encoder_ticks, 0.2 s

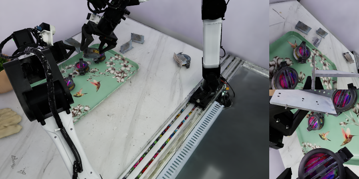R joints 28 104 92 -44 -18 54, 382 -30 188, 32 52 -79, -24 -76 -60, 71. L joints -18 131 101 -9 58 -4, 486 -10 149, 11 -94 -32, -75 -29 59, 2. Camera -127 331 648, 43 -51 -75, -76 -65 1
2361,3234,3097,1546,1844,2667,71,1840,3537,3195,1941,2710,2007,2

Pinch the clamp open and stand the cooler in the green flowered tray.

2410,3208,2989,1666,1999,2601,30,1830,3597,3315,1794,2771,2016,0
